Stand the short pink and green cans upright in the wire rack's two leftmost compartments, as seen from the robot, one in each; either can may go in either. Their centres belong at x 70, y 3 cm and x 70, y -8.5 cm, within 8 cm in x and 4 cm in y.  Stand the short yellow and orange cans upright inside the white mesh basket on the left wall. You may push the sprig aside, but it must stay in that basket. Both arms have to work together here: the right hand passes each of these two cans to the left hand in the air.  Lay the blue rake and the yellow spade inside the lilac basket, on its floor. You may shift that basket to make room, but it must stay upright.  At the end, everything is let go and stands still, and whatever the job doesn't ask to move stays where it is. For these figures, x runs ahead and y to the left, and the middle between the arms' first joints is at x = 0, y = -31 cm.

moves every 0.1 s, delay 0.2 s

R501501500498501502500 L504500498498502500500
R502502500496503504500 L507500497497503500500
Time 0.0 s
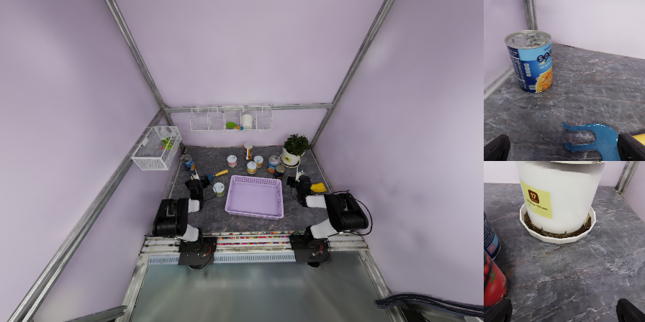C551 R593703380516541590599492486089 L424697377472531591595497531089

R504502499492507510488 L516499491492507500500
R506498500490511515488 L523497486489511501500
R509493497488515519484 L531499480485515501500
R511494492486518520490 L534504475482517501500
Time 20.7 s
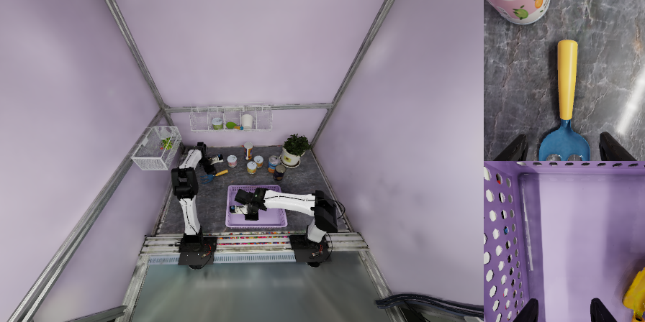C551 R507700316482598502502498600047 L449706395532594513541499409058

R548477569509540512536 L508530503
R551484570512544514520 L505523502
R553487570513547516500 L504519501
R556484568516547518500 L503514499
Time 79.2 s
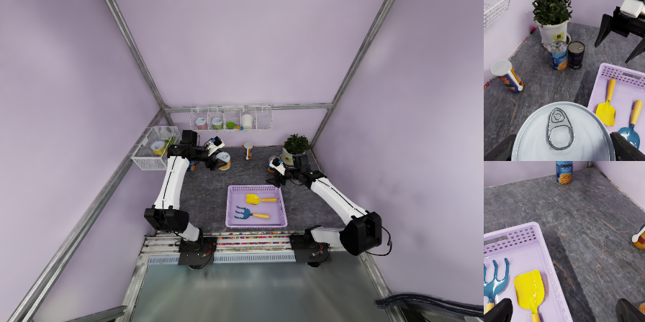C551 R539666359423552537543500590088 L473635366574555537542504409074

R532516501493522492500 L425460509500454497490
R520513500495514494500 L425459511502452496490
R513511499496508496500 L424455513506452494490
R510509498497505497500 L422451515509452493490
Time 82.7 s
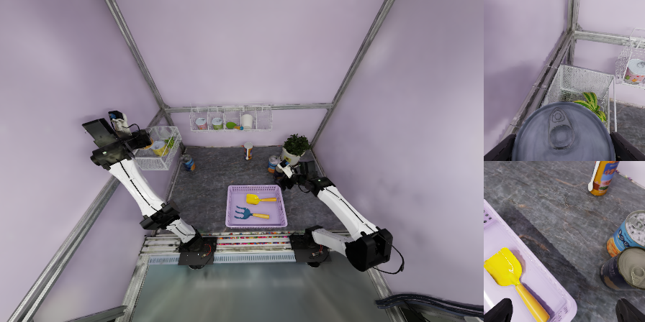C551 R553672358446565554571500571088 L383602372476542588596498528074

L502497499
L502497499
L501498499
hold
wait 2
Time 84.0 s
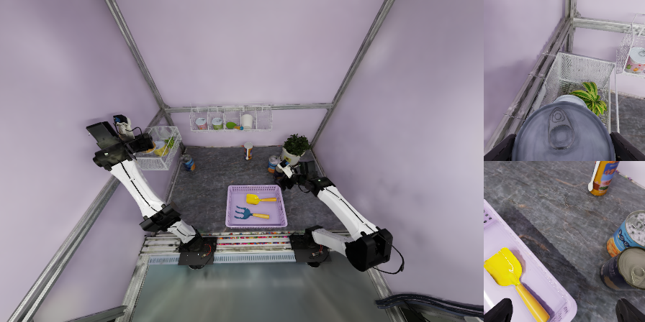C551 R553672358446565554571500571088 L383611370478550584597500525074

L497552504475507500490
L496549506476506499490
L498544504478504497490
L500534500483502497490
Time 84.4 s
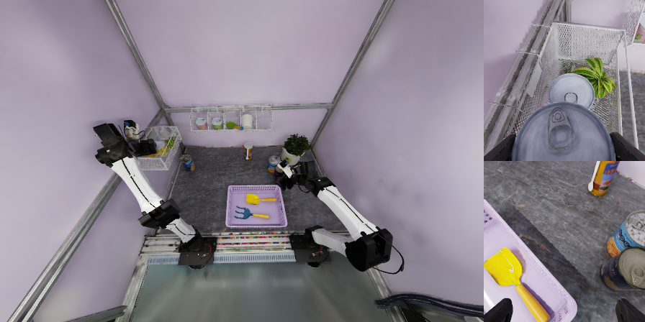C551 R553672358446565554571500571088 L383619371480561577598506520074

L501527497486501497490
L502522496489501497490
L501519497491501497490
L500519499493500497490
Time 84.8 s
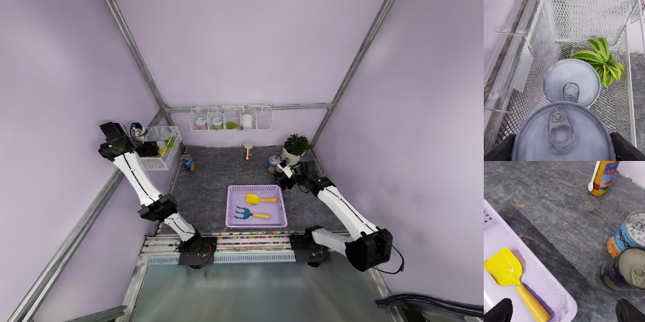C551 R553672358446565554571500571088 L383625372482569570598508517074

L500519499493500496490
L500518500493500496490
L501515500494500497490
L500514500495500497490
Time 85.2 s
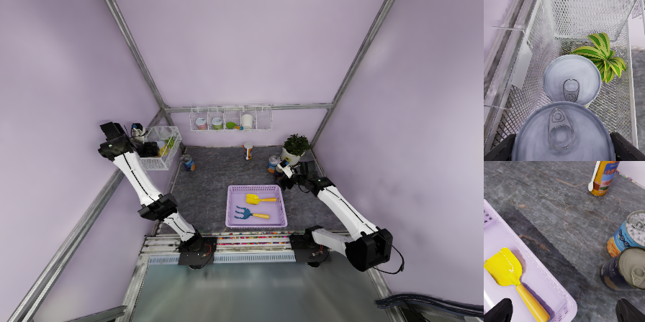C551 R553672358446565554571500571088 L383625372482571568598508517074

L500511500496500498490
L500508500497500498490
L500507500
L500506500
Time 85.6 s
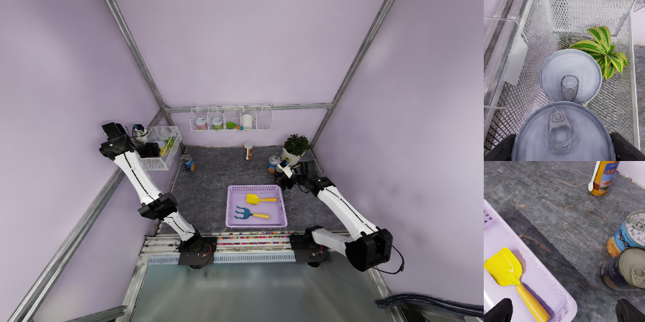C551 R553672358446565554571500571088 L383628372483573566598508516074

L500505499
L500505498
L500504497
L501504498
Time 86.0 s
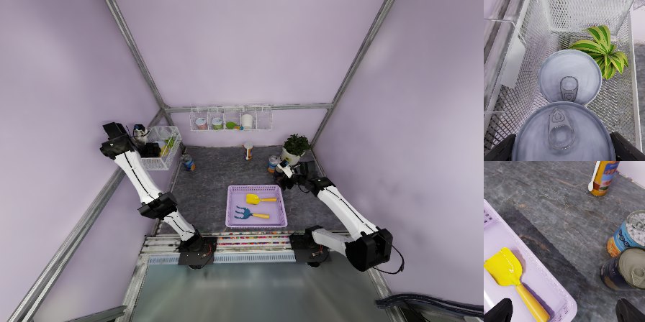C551 R553672358446565554571500571088 L383628372484573566599508515074

L502504498
L501504498
L501504498
L501503498
L501503498
L501503498
L501503498
L501503498
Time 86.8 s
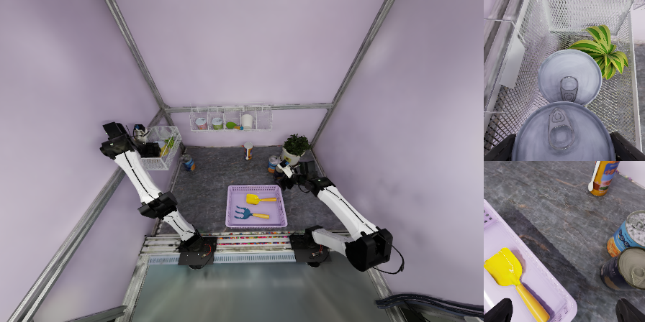C551 R553672358446565554571500571088 L383628372484574566599508515074

L501503498
L501503499
L501502499500500499514
L501502499500500500506
L501502499
L499502497
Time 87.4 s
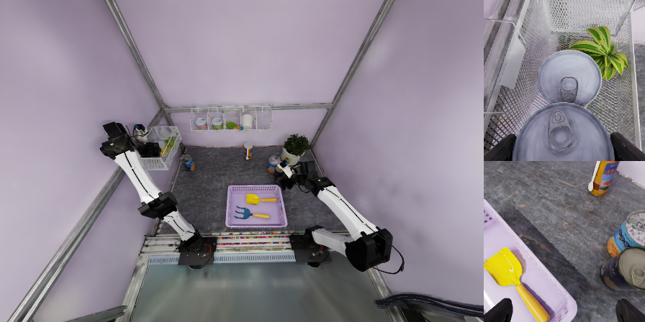C551 R553672358446565554571500571088 L383628373484573566599507515079

L500502497
L500502497
L500502497
L500498496501500500500
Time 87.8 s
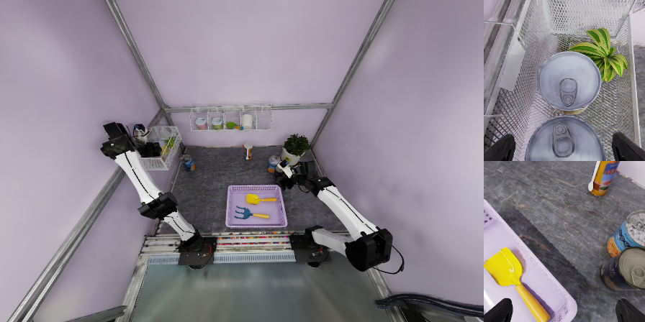C551 R553672358446565554571500571088 L383628373484573567599508515080

L500493495503499500500
L501480492510498501500
L502467489517498501500
L514450488525498501500
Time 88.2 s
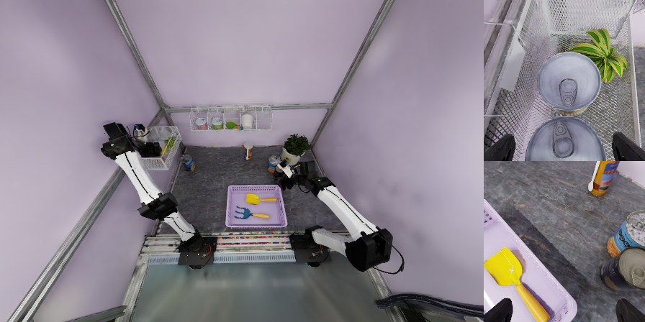C551 R553672358446565554571500571088 L383628373484571568599507515080

L525436491530498501500
L551445501526504501500
L572452511523510503500
L586467517518513504500
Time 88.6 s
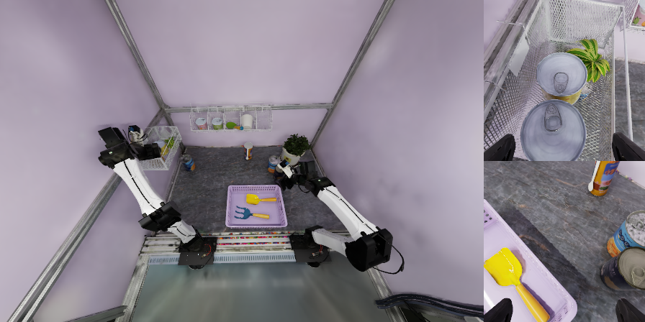C551 R553672358446565554571500571088 L388622367484564576598499521080

L585478516515511506500
L573484514514506507500
L565487513515503507500
L557486510518499506500
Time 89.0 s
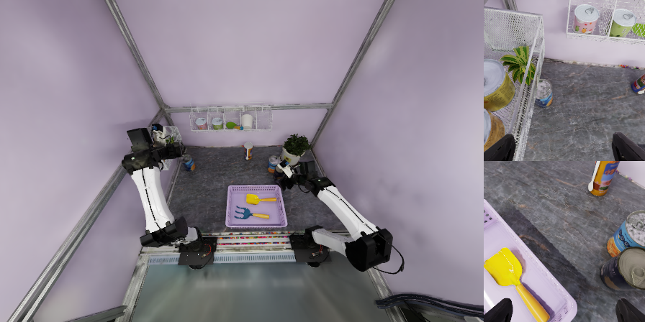C551 R553672358446565554571500571088 L419621369499559581600494506080

L552484506520498505500
L536476504521496504500
L522469505521495502500
L505464508520494501500
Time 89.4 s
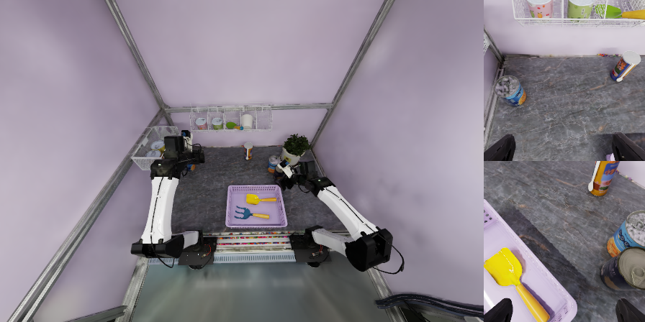C551 R553672358446565554571500571088 L443630368504559580600497497080

L499466509517495501500
L497466509516497501500
L499467508515499501500
L501469507514500501500
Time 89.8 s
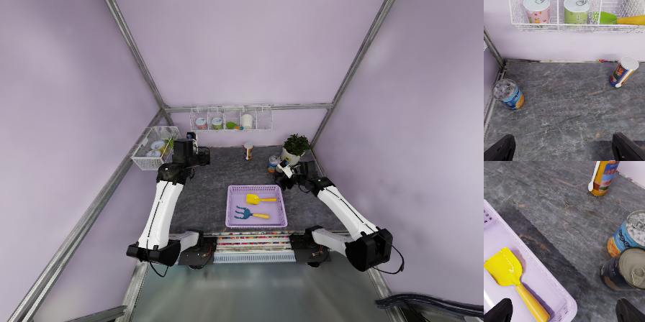C551 R553672358446565554571500571088 L446629368500555583600499501080

L501470507514500501500
L502472506512501501500
L501477505510501501500
L501483505507501501500
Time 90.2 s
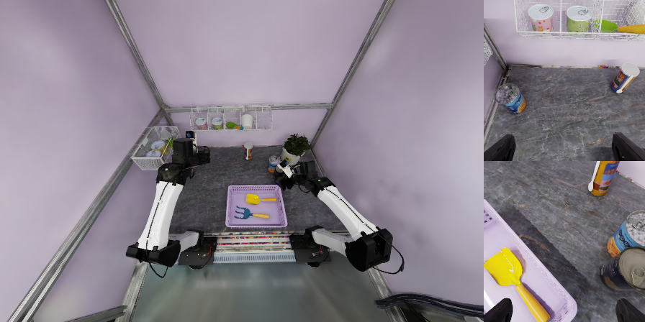C551 R553672358446565554571500571088 L446626369499551586600499502080

L501488503505501501500
L501491502503501500500
L501494500
L501496500
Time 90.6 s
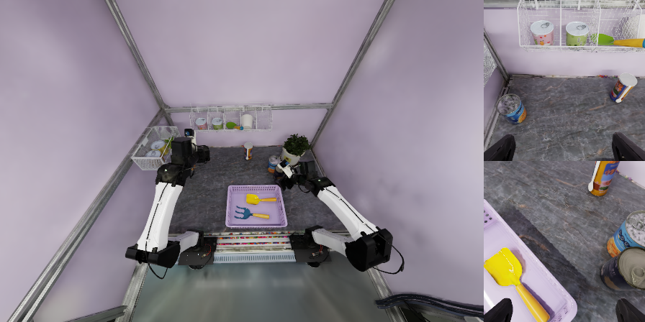C551 R553672358446565554571500571088 L446622370499545589600500502080

hold
hold
L501503500
L501502500
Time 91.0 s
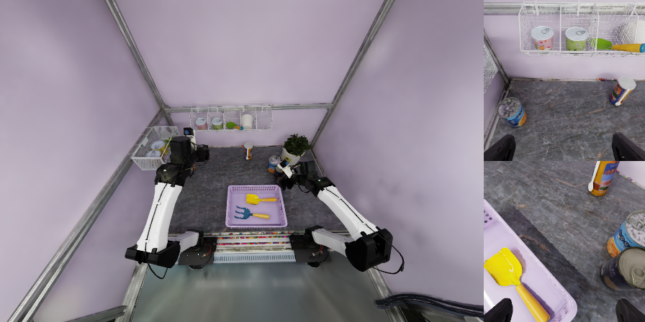C551 R553672358446565554571500571088 L446621370499544590600499502080

L501502500
L500502500
L500503500
L500503500
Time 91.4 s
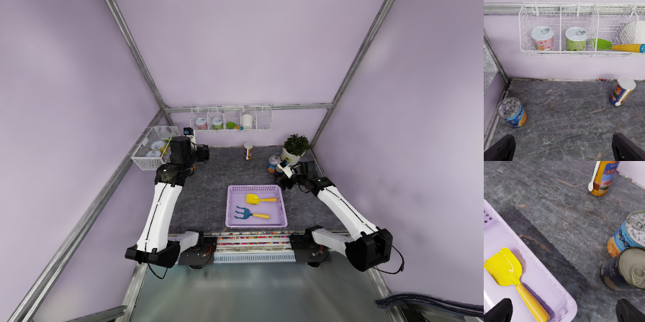C551 R553672358446565554571500571088 L446620370499543590600499502080

L500503500
L500503500
L500503500
L501503500
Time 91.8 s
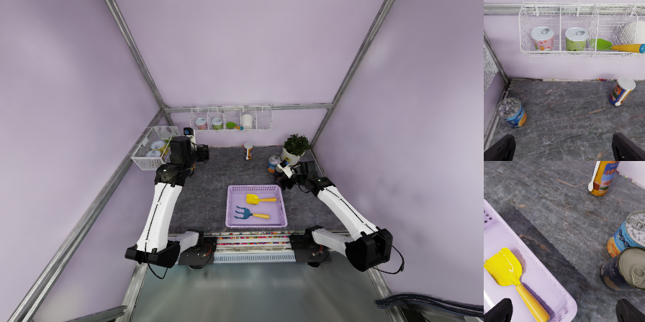C551 R553672358446565554571500571088 L446620370499543590600499502080

L500502500
hold
hold
hold
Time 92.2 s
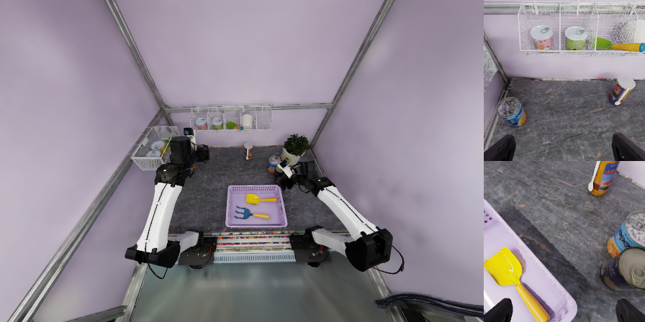C551 R553672358446565554571500571088 L446621370499544590600499501080

done
